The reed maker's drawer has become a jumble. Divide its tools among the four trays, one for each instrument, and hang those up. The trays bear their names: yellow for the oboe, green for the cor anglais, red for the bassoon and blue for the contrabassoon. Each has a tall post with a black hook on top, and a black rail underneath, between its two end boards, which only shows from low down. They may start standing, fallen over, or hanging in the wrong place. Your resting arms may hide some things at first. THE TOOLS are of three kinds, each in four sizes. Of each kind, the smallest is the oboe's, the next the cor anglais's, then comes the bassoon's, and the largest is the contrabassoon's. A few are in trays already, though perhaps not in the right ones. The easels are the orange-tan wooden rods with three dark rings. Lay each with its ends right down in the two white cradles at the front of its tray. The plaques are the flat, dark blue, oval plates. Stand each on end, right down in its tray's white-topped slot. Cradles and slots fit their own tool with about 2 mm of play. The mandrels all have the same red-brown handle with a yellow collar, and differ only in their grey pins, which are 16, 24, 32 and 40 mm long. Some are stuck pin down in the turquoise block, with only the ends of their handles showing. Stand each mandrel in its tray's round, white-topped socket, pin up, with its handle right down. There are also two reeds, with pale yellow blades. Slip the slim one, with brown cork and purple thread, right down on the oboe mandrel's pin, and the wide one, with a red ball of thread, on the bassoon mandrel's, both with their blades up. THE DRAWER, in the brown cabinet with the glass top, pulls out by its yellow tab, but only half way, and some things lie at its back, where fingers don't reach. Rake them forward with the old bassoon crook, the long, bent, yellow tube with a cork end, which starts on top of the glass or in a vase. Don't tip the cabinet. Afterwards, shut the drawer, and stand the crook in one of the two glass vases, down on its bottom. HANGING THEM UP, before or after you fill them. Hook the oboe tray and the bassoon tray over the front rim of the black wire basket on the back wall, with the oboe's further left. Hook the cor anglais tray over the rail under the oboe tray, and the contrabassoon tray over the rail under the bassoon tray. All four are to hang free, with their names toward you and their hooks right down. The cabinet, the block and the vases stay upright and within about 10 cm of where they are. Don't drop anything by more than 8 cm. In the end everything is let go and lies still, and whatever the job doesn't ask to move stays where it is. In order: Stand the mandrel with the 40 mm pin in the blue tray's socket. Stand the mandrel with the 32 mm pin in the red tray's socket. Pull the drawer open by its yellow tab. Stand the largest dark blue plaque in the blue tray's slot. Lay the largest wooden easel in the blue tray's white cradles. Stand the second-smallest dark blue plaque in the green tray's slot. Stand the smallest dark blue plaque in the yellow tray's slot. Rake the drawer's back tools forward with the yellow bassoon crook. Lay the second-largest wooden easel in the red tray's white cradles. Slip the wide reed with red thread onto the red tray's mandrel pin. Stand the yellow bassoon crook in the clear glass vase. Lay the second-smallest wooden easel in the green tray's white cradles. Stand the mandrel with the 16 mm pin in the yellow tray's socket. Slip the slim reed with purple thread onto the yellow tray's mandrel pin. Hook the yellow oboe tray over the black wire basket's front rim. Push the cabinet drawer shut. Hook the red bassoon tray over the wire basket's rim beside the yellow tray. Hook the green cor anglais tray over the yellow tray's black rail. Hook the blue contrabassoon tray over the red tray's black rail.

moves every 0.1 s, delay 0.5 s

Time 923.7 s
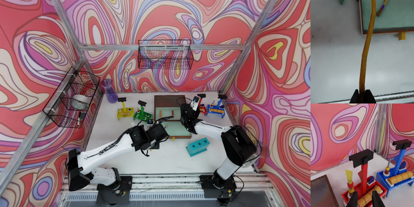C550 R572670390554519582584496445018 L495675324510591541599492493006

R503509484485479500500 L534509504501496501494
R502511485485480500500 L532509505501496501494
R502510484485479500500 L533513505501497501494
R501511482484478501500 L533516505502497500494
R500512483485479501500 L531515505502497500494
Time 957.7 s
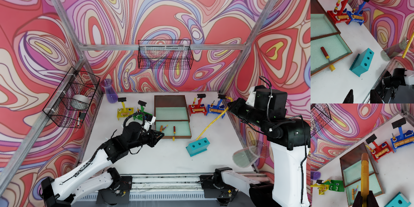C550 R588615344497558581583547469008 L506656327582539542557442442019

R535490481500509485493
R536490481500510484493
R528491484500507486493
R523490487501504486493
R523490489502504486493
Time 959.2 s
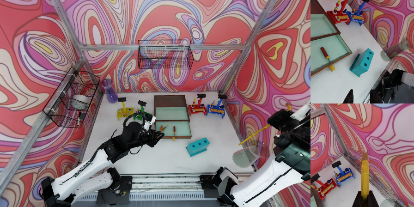C550 R625602321556539573574515435008 L507656327582539542557442442019

R512496498503500490493
R512496498503500490493
R511497499503499490493
R509498499502499489493
R509499499502499489493
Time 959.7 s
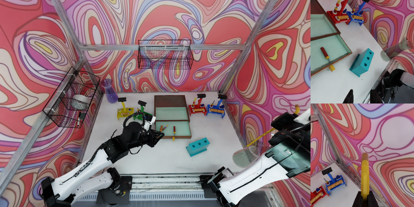C550 R630601317564531570571508430008 L507656327582539542557442442019

R507498500502499490493
R507498500502499491493
R507498499502499491493
R508499498502499492493
R508500498501499492493
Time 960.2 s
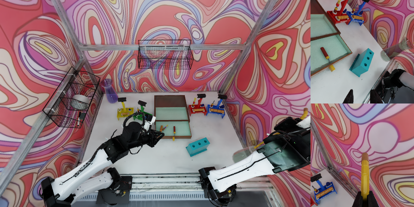C550 R634602313572523566567503426008 L507656327582539542557442442019

R505499501501498493493
R502498503500497495493
R501498504500497496493
R501499503500498497493
R502500503
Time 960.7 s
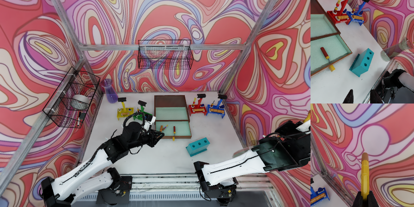C550 R637603311575516564565500424008 L507656327582539542557442442019

R502501502
R502501502
R502501501
hold
hold
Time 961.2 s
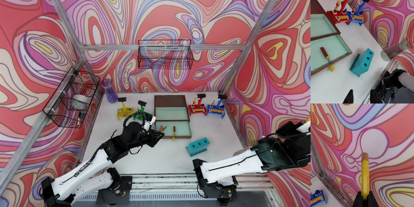C550 R637602311575514564565498424008 L507656327582539542557442442019

hold
R497498501501500497493
R494495501502500493493
R496509500502501493493
R500523497502502495493
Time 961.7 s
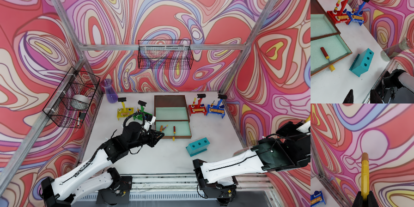C550 R637602312575513565566497425008 L507656327582539542557442442019

R504521496502503498493
R504524497501503499493
R503525498501502499493
R502521497
R503524497
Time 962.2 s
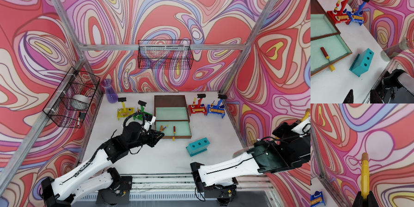C550 R635606313573508567568494427008 L507656327582539542557442442019

R503527498
R501523499
R501525499
R502526498
R502522498
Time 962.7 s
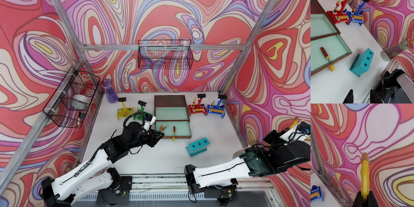C550 R636620312574509566567494426008 L507656327582539542557442442019

R501525499
R501526499
R501522498
R505526496500504503493
R507526495499505504493
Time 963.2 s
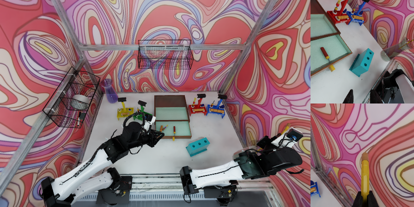C550 R637633312574510566567495426008 L507656327582539542557442442019

R509537493499506506493
R509531493499506506493
R509523497497505506493
R509516502495503506493
R510520505493502509493
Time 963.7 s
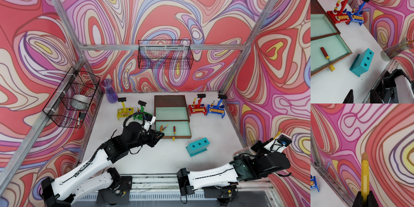C550 R637643312575511566566495425008 L507656327582539542557442442019

R512524504492503511493
R512523500492505510493
R510518499492505509493
R509514499493504508493
R508511500493504508493
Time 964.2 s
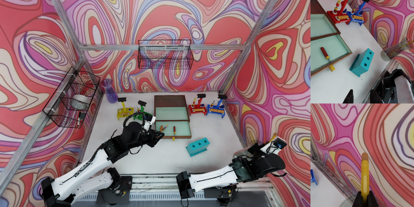C550 R639653314573518565567498426008 L507656327582539542557442442019

R506504499495503505493
R504501500495502504493
R503500501496502504493
R503499503496500505493
R503498502496501504493
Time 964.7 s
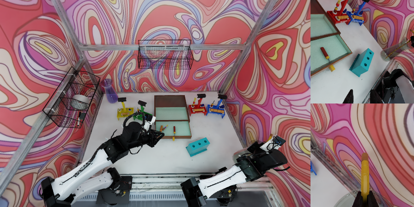C550 R643661316571532563566499425008 L507656327582539542557442442019

R502498499497502502493
R501497498
R500497497
R500497496
R500497497
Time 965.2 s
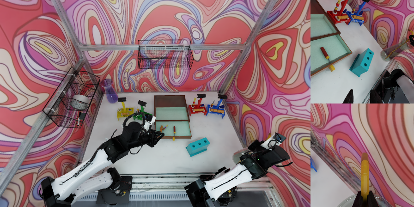C550 R644661319568538562568499426008 L507656327582539542557442442019

R500497497
R500498498
hold
hold
R500500500500500501530
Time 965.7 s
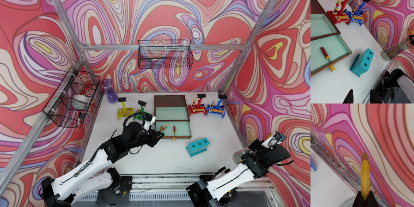C550 R644661318569538561567498426008 L507656327582539542557442442019

R500499500500500500530
R501499500500500500521
hold
hold
hold
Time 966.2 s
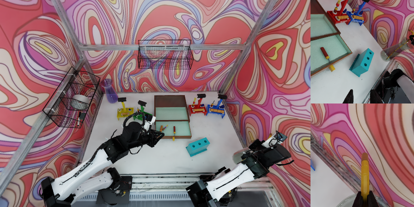C550 R644661318569539560566498425015 L507656327582539542557442442019

R494498495
R488494489
R482491484
R480490486
R479495491500496502500
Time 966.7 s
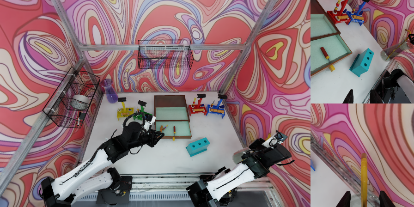C550 R644661318569539560566498425036 L507656327582539542557442442019

R483501497500495503500
R484503499500495503500
R485502500500495502500
R485499498501496501500
R486497498501496501500
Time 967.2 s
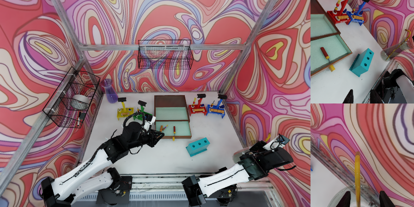C550 R640656311573538557563497422036 L507656327582539542557442442019

R486498499501496501500
R486498500501495501500
R487499502501495501500
R489500503501495501500
R490501506501495500500
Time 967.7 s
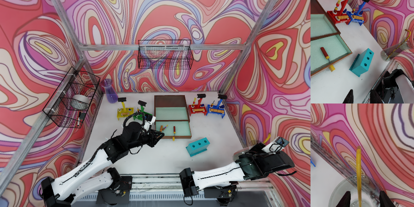C550 R638656309572539557563497422036 L507656327582539542557442442019

R492501506501495500500
R494501504501496500500
R495501504501497501500
R496501503
R497501502
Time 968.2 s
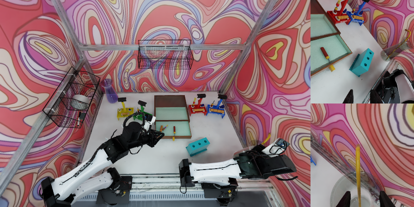C550 R635656308571540558564497423036 L507656327582539542557442442019

R498500501
hold
hold
hold
hold
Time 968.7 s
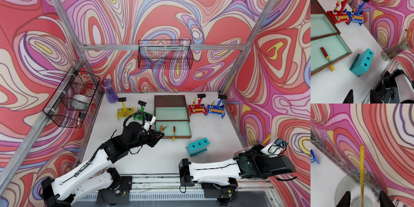C550 R634656308569540560566498425036 L507656327582539542557442442019

L495506507497498508508
L491512514494495515508
L489519520492493521500
L489525522492492524500
L489536522492492526500
L490541523491492527500
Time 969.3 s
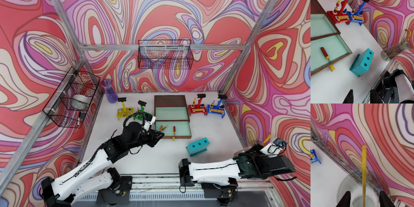C550 R634656309569540560566498425036 L506656327582540542557442442022

L492543524492492526500
L493542524493493524500
L494533520495494520500
L495532519496495518500
L496532521496495517500
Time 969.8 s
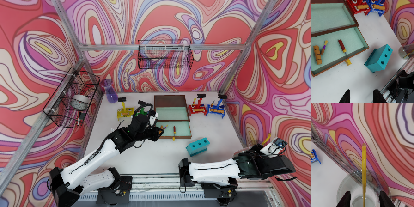C550 R634656309569540560566498425036 L505665336564564542576454454026

L497535522496495518500
L497539523496495518500
L497539523496495517500
L496536522496495516500
L496526518497496513500
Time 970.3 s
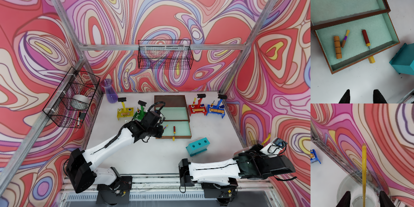C550 R634656309569540560566498425036 L506681345542582540589471465026

L495521515498497511500
L494518512498497510500
L494519511498497509500
L494519510498497509500
L494516508498498508500
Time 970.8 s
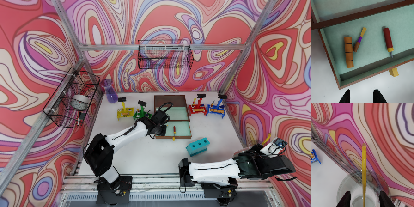C550 R634656309569540560566498425036 L507695352526589537594485471026

L495512507499498507500
L495509507499498506500
L495510506498498506500
L495510506498498506500
L495511506498498506500
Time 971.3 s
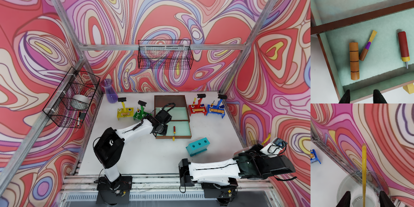C550 R634656309569540560566498425036 L507702356518592536596492473026

L494509503498499506500
L494507502498499505500
L493504501499499504500
L493503501499499504500
L494503501499499504500
